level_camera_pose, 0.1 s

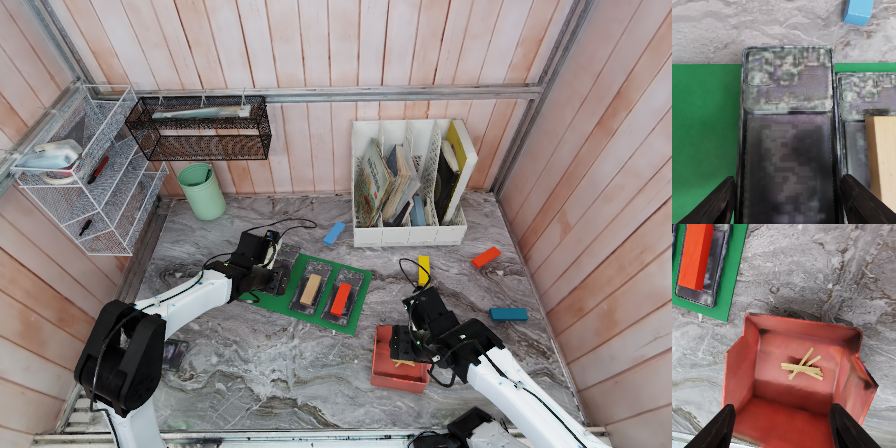R 138 773 285, -20 92 34, 97 22 -3, 65. L -189 822 494, 17 83 53, 95 1 -31, 75. Camera 889, -2 78 63, 100 2 0
R534693321480592534597522497065 L453706374517583553595501469075

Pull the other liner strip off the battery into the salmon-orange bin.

R537690323486592535597520488066 L453709374517583553595500469058
